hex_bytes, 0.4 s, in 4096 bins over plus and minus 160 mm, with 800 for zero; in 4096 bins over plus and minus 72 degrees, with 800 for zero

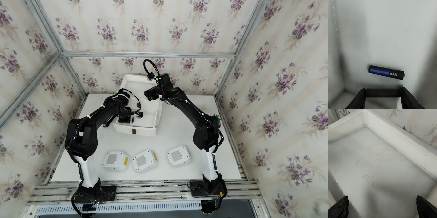R -56 611 660, -51 55 67, 77 -7 64, 89. L -211 777 558, 10 94 31, -1 32 -95, 44. Camera 882, 3 77 64, 100 -3 0

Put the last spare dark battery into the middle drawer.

8007E77F88018007FC0F48058237397E67F9804619
